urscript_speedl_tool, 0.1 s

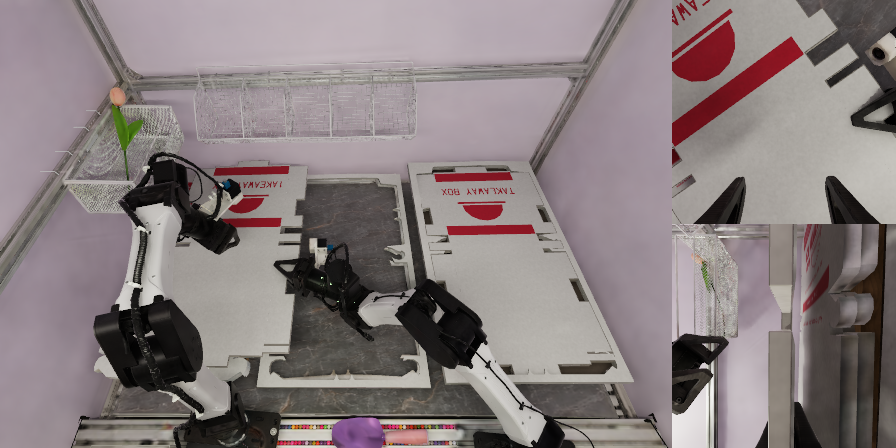R -168 771 459, -91 -2 41, -2 100 2, 8. L -280 662 480, 24 90 38, 81 3 -58, 61. Camera 876, -3 79 61, 100 3 0

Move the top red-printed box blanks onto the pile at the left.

speedl(in_tool([-0.005, 0.039, 0.002, -0.08, 0.00, 0.05]), a=5) # right
rq_move(255) # right
speedl(in_tool([0.000, 0.000, 0.000, 0.00, 0.00, 0.00]), a=5) # left
rq_move(89) # left
